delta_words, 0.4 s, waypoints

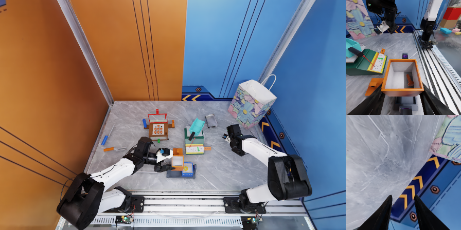R 430 796 415, 60 74 30, 48 -63 61, 43. L -4 746 302, 92 38 0, -1 2 -100, 62. Camera 879, 0 76 64, 100 0 0

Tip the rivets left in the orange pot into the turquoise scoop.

R right 10 down 10 away 18 tipnear 2 cw 3 tipleft 3 open 1 L right 20 up 60 away 100 tipaway 12 ccw 14 tipleft 13 close 41
